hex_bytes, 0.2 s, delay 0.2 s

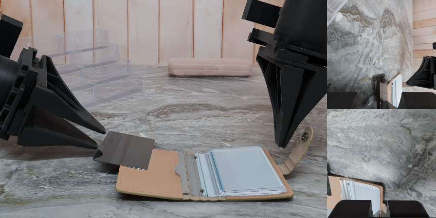R 119 149 403, -27 96 -5, 96 27 2, 1. L -76 161 433, 85 44 29, 47 -88 -3, 17. Camera 187, 0 29 96, 100 0 0

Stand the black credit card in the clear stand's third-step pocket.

800800800800800800F5B7DD80D830800800800C18
